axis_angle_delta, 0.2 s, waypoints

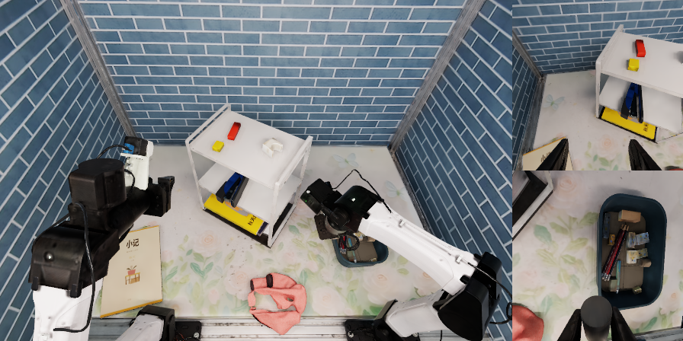R 245 -175 188, 36 -20 -91, 11 -96 26, 26. L 235 268 424, 87 -14 -48, -16 -99 -1, 55. Camera -125 63 893, 64 -2 -77, -1 -100 1

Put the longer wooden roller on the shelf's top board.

right position: -1.0 4.0 8.0; rotation: 0.15 -0.99 -0.04 22.0; gripper: 1.5
left position: 0.0 0.0 0.0; rotation: 0.18 -0.24 -0.95 0.5; gripper: 5.7
